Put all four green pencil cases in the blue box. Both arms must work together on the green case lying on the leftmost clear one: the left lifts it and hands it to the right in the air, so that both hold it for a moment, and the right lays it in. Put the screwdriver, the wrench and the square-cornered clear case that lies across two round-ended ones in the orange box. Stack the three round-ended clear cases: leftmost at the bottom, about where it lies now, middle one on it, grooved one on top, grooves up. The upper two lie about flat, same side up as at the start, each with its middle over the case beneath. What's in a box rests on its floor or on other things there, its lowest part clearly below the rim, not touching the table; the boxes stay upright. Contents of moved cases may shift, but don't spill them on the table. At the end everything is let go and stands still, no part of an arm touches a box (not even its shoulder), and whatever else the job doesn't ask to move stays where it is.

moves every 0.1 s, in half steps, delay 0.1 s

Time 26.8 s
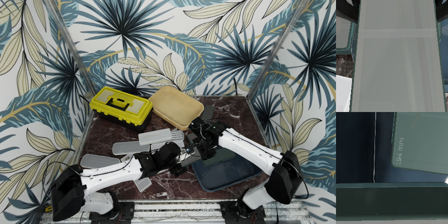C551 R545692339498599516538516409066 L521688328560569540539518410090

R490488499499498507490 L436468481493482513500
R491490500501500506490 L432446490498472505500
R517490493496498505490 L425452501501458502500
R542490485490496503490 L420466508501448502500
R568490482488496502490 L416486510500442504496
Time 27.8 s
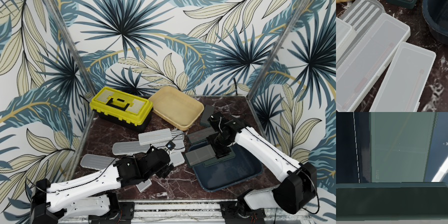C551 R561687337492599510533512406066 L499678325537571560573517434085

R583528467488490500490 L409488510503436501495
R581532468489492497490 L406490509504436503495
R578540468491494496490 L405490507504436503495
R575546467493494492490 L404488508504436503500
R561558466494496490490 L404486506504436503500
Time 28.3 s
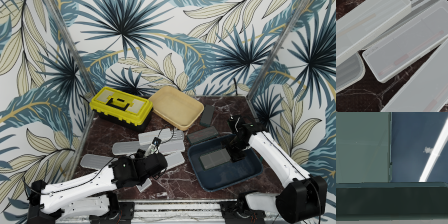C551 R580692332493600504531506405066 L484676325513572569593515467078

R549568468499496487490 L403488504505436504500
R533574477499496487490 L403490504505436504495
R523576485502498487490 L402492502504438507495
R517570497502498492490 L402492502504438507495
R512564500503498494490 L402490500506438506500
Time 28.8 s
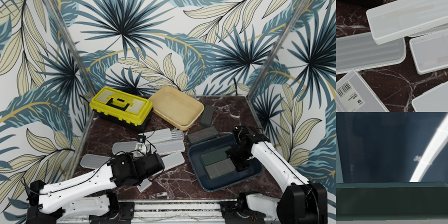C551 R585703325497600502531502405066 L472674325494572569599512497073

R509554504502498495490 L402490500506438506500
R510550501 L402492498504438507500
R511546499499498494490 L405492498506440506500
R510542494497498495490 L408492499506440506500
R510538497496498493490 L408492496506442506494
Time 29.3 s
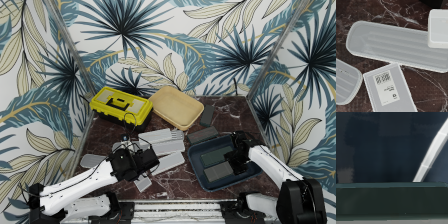C551 R585712325497600503532504405066 L457674326470573562593507537072

R509534495496498493490 L408492496506444506494
R510534494496500493490 L406492491505444509495
R509534492497500495490 L404494488501446511500
R510534490494500494490 L402496481501446511500
R510534485493498495490 L403498479500448509500
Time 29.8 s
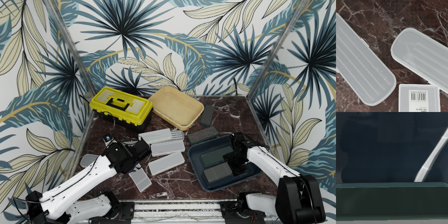C551 R585715325498600503532504405066 L444674326454573550576503565065

R510528485493498495490 L406502475500448509500
R508522486493500495490 L405508471500448509500
R509520488494500494490 L408516467500450509495
R509520488494500494490 L411520465500450509495
R509520488494498494490 L414520466504452507500
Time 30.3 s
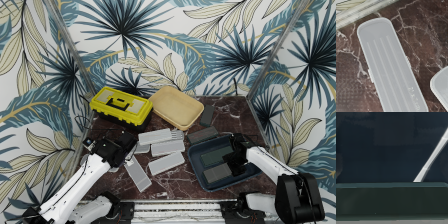C551 R585717325498600502532503405066 L426675323440573532544497590061

R509520488494498494490 L416522465504452507500
R508518486493498495490 L417524462507454508500
R510518485493500495490 L417526459505456509500
R510516485493500495490 L419530458506458510500
R508516486494500497490 L420530456506458510500
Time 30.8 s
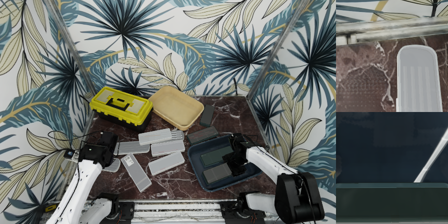C551 R585717325498600502532503405066 L412679318432572518513488598060

R508516486495500496490 L423532454505460513500
R508516486495500496490 L424532451503462514500
R508516486494500497490 L432532449501466513500
R508514486493500495490 L438530450500468512500
R508514486493500495490 L449526455497474511500
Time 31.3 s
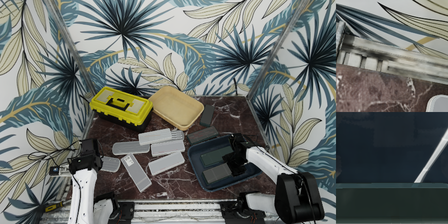C551 R585717325498600502532503405066 L397685308427568502484480597060

R508514486495500496490 L458526457496478509500
R508514486495500496490 L468526463495482507500
R508514486495500496490 L473524465494484506500
R508514486495500496490 L479522471493488504500
R508514486495500496490 L483520470492490502500
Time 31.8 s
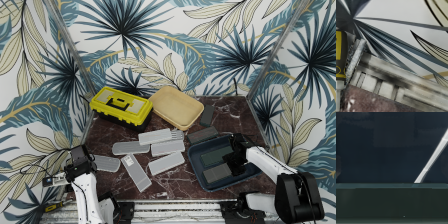C551 R585717325498600502532503405066 L389689302424565493470475592060

R508514486495500496490 L487520473491490500500
R508514486494500497490 L488520475491492500500
R508514486494500497490 L491520475491492500500
R508514486495500496490 L491520475491492500500
R508514486495500496490 L492522474490492499500
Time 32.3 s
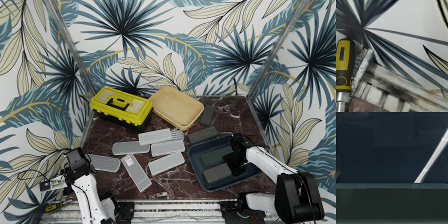C551 R585717325498600502532503405066 L386691299423563489465474590060

R508514486495500496490 L494522473490492499500
R508514486495500496490 L498520476489494497500
R508514486494500497490 L500518479489496497500
R508514486494500497490 L502516483491498496500
R508514486495500496490 L504516482491498496500
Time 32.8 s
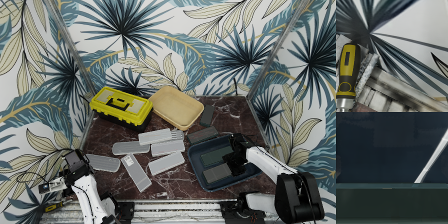C551 R585717325498600502532503405066 L385692297423562486463473589060

R508514486495500496490 L505516484491498496500
R508514486495500496490 L505516484491498496500
R508514486494500497490 L504512486491498496500
R508514486494500497490 L503506489492498498500
R508514486495500496490 L502502492
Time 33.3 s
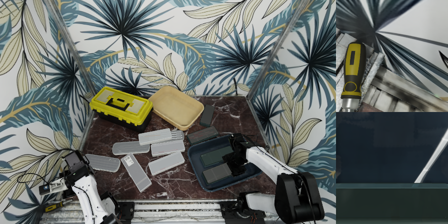C551 R585717325498600502532503405066 L385693296424563485462475589060

R508514486495500496490 L501500493
R508514486495500496490 L500500496
R508514486494500497490 L500500496
R508514486494500497490 L500500496
R508514486495500496490
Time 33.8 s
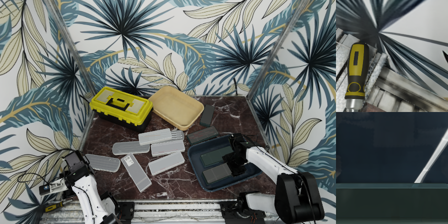C551 R585717325498600502532503405066 L385694295424563484462477589060

R508514486495500496490
R508514486495500496490
R508514486494500497490
R508514486494498497514
R508514486495500496512
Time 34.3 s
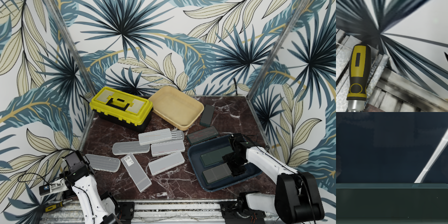C551 R585717325498600502532503405067 L385694295424563483461477589060

R508514486495500496510
R506506494
R504500500
hold
R503478485492500498500
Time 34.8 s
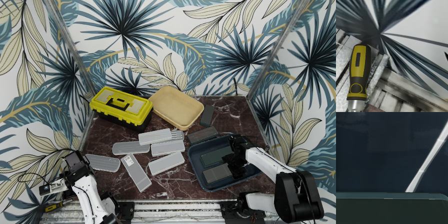C551 R586719324500600500532501405077 L385694295424563483461477589060

R504456470486500499500
R503430473487498498500
R503410480492498498500
R497404495498492497500
R491406500500484496500
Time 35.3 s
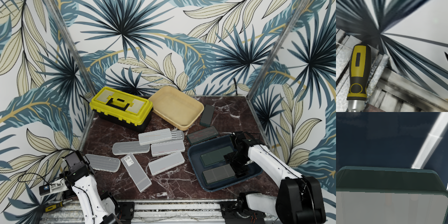C551 R587710323501600498532497405077 L385694295424563483461477589060

R476424511503470494500
R462438519504456491500
R454454524506450490500
R453466526506448490500
R454472528508448489500
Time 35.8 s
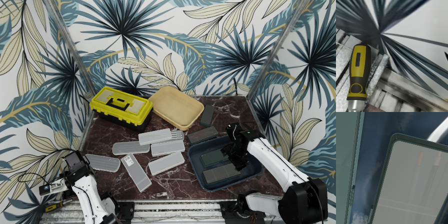C551 R581697328505600503552500414077 L385694295424563483461477589060

R452474529509446491500
R449476531511446491500
R448476534511446491500
R444478536512444493500
R443476541515444494500
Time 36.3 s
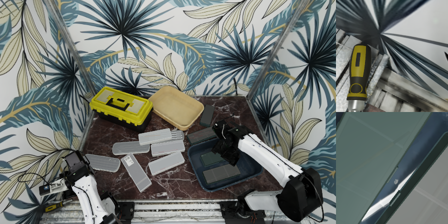C551 R571694333509599509579498439077 L385694295424563483461477589060

R440478541517444497505
R438478541517444497505
R437478542518442499500
R433476544518442499500
R430476544519442501500
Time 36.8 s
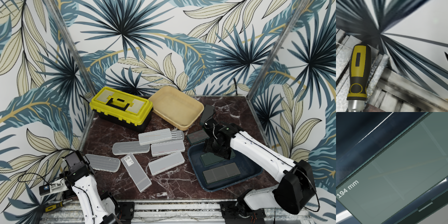C551 R561693339507598518595498470081 L385694295424563483461477589060

R429476545517440502500
R426476544518440504500
R426476544519440505500
R422476541520440507500
R420476541518440508500
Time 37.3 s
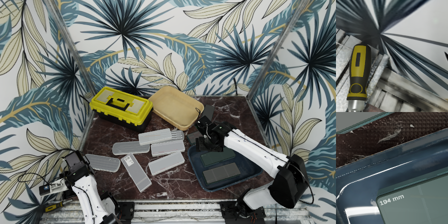C551 R552691345501597525600499501081 L385694295424563483461477589060

R415476541518438511500
R412476540516438512500
R410476537517436514500
R408476533516436516500
R407476531516434516505
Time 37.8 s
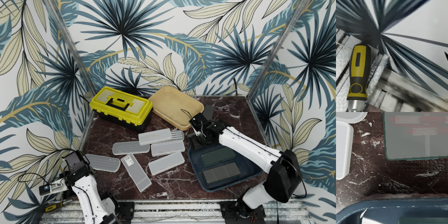C551 R542690352491595530594498534081 L385694295424563483461477589060

R406474532515434519505
R406474532514434520500
R407472530514434522500
R408474529513436523500
R410474528513436523500
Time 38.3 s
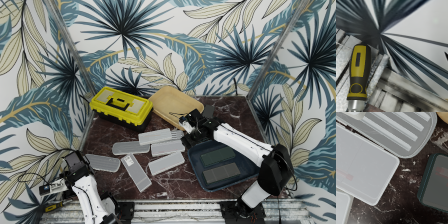C551 R531690357476593529576500565086 L385694295424563483461477589060

R410474528511436524500
R413474528511436524500
R416474526509436525500
R419474523508436526500
R419474520505436525500
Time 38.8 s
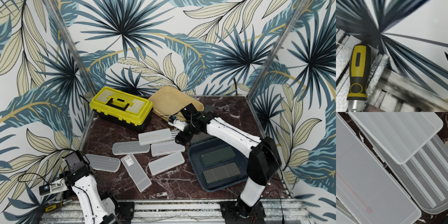C551 R518690363461590520549502587086 L385694295424563483461477589060

R424476515502436524500
R426480512499438523500
R430484507497438523500
R437484503496444521500
R444484502496448521500
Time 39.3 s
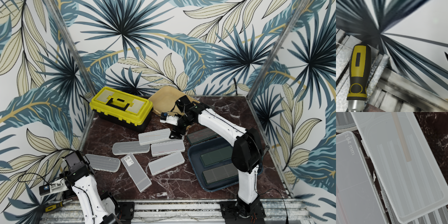C551 R507689370449586506517503599086 L385694295424563483461477589060

R451484498495456519500
R457484497494462517500
R462486494493468516500
R466488492493472516500
R471488489492474514500
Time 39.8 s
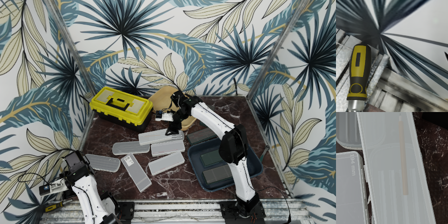C551 R499689374444583495495503600086 L385694295424563483461477589060

R473490488491476512500
R474490487489478513500
R477492483488480511500
R478492485489484513500
R478490489491486512500
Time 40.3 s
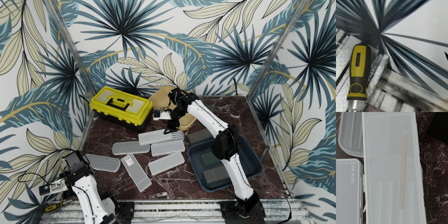C551 R496689375444582488484503599086 L385694295424563483461477589060

R477488492493488513500
R477486497496490514500
R482490492493492513500
R482492489492492511500
R484492488492494511500
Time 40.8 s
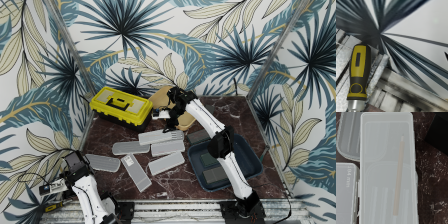C551 R494688377443581487480502598086 L385694295424563483461477589060

R486492487492494511500
R487494485490496510500
R487490485492496511500
R488492486491496509500
R491494491495498507500
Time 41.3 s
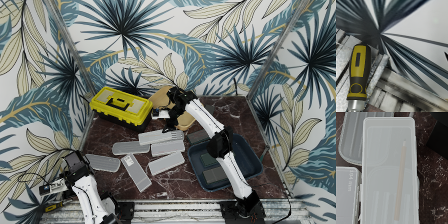C551 R493688376441579484479503598086 L385694295424563483461477589060

R492486498499498507500
R496492500
R497494502
R499496503
R499496503
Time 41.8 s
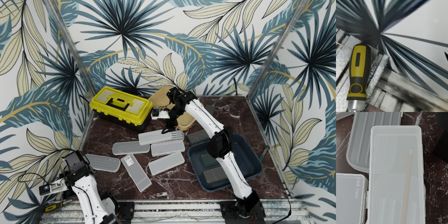C551 R492688375439577482477505597086 L385694295424563483461477589060

R499498503
hold
hold
hold
hold
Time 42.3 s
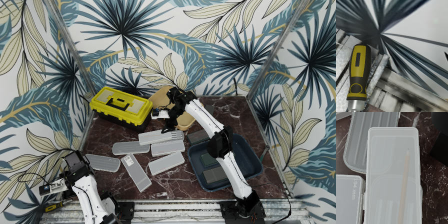C551 R492688376439577483477504597086 L385694295424563483461477589060

R502496499
R502494499
R502494499
R502494499
R501494502
R501492502
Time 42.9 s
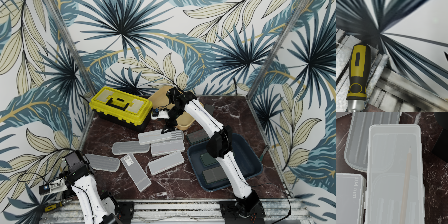C551 R492688375439577482477505597086 L385694295424563483461477589060

R501490502
R500492500
R501492502
R500496500
hold
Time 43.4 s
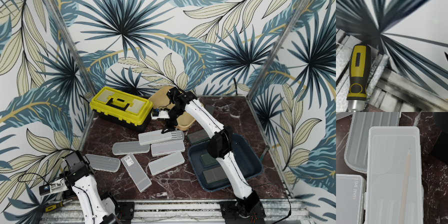C551 R492687375439577483477504597086 L385694295424563483461477589060

hold
hold
R481522506505502502500
R459540514510502506500
R456560511507502505500
R452566504507500505500
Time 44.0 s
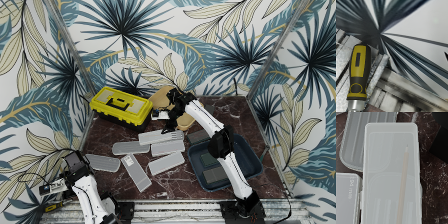C551 R492691376439577484478503598086 L385694295424563483461477589060

R461564496504500503500
R472556495
R479538500502500503500
R485530502
R487524501
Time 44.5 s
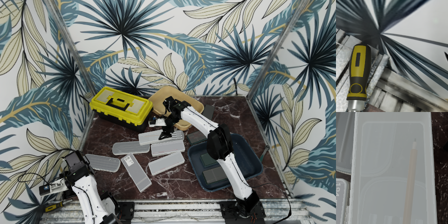C551 R488703375439578483477503597086 L385694295424563483461477589060

R491532496498500501500
R491528496
R488522500
R489528497
R491534496
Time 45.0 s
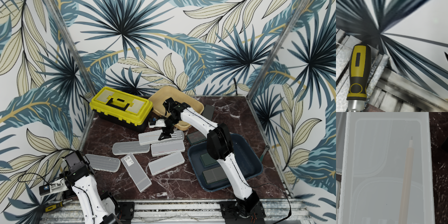C551 R487706376439577484477502597086 L385694295424563483461477589060

R493538492
R493538492495500498500
R493536492
R492528493
R492528493
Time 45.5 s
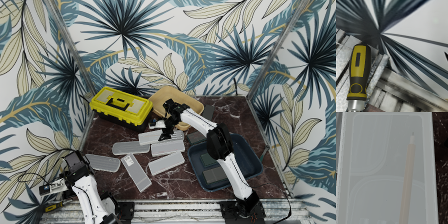C551 R487708375439577484477502597086 L385694295424563483461477589060

R493528492
R493528492
R493528492
R495528491
R497526490495500498460
R498520492496500497460
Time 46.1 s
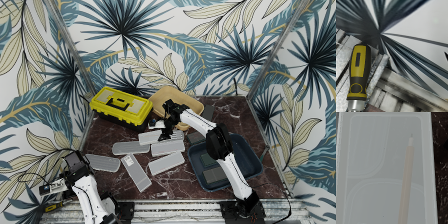C551 R487710375439577484478503597068 L385694295424563483461477589060

R500510496497500499473
R501508497499500498475
R501510497499500498475
R501508497499500498475
R501508497
R503508496
R503510496
R503508496
R503508496
